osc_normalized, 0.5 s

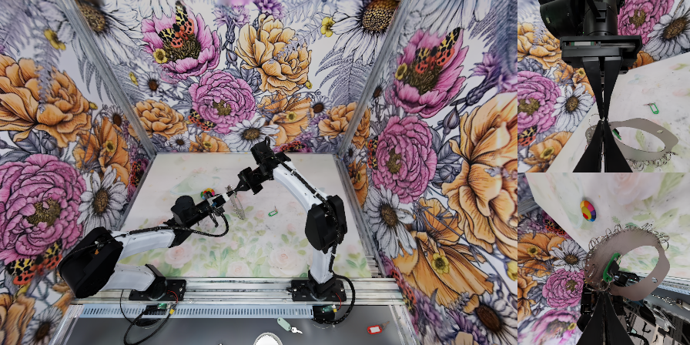R 316 8 224, -4 74 -67, -64 -53 -56, 2. L 301 36 217, 64 -77 -2, -64 -51 -57, 3. Camera -149 -83 875, 65 1 -76, 0 -100 0

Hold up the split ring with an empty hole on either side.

[-0.009, 0.001, 0.001, 0.001, 0.001, 0.015, 0.74, 0.000, 0.001, 0.010, -0.011, -0.003, 0.003, 1.00]
